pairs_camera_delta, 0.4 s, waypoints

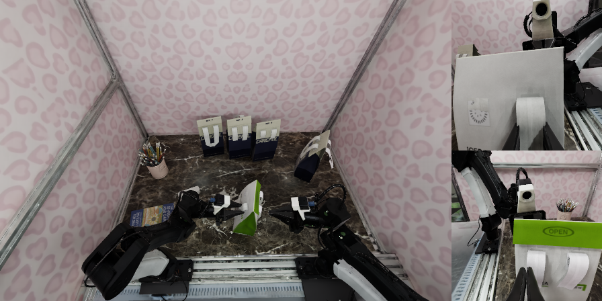R 161 214 647, -99 -8 8, 11 -77 63, 0. L 54 215 691, 100 -2 0, 2 82 -57, 23. Camera 877, -1 -63 -77

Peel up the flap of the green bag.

R: position x=-27 y=+10 z=-1 rotation rx=-0.3 ry=+2.8 rz=+3.3 | L: position x=+0 y=+0 z=+0 grip=-23
